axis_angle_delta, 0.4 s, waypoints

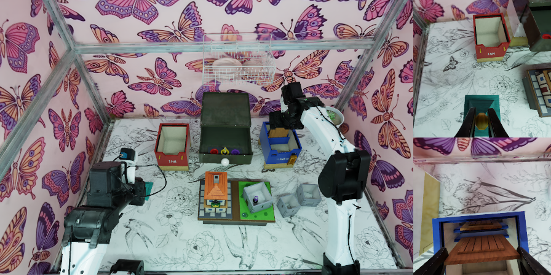R 545 -234 171, 48 -2 -87, -3 -100 0, 79. L 233 281 274, 74 -9 -66, -13 -99 -1, 13. Camera -123 71 906, 64 0 -77, -1 -100 -1

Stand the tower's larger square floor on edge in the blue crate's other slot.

right position: 0.4 0.1 -3.4; rotation: -0.14 0.99 0.00 3.2; gripper: 6.8
left position: 0.0 0.0 0.0; rotation: -0.81 0.51 0.28 0.3; gripper: 0.7
